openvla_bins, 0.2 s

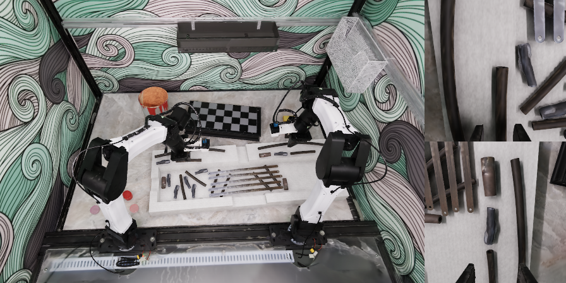R 303 -3 935, -21 55 80, -9 -83 55, 36. L -99 61 954, 27 47 84, 3 87 -50, 25. Camera 918, 1 -55 -83

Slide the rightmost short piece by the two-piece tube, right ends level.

128 128 128 128 128 128 99 128 131 133 124 126 129 66
